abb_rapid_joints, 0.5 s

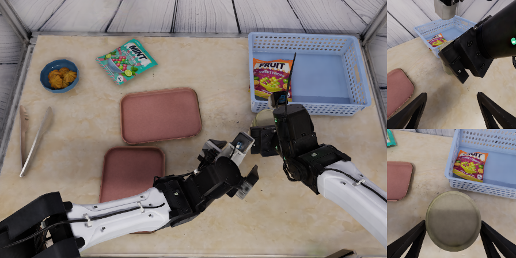R joints 23 80 45 -15 9 11, 347 -193 113, 65 8 -75, 14 -99 1, 85. L joints -63 101 57 10 -19 -12, 267 -100 135, 65 -56 -52, -66 -75 -1, 86. Camera 6 12 856, 42 -1 -91, 0 -100 1
T_ROB_R: MoveAbsJ [22.9,80.4,44.7,-14.5,9.4,10.8], vmax, fine, tool0;
T_ROB_R: g_MoveTo 85.5;
T_ROB_L: MoveAbsJ [-63.5,100.7,56.7,10.4,-18.9,-12.3], vmax, fine, tool0;
T_ROB_L: g_MoveTo 86.2;

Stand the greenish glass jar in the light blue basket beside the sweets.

T_ROB_R: MoveAbsJ [22.3,84.8,48.2,-13.2,8.7,10.2], vmax, fine, tool0;
T_ROB_R: g_MoveTo 86.4;
T_ROB_L: MoveAbsJ [-63.5,100.7,56.7,10.5,-18.8,-12.3], vmax, fine, tool0;
T_ROB_L: g_MoveTo 86.4;
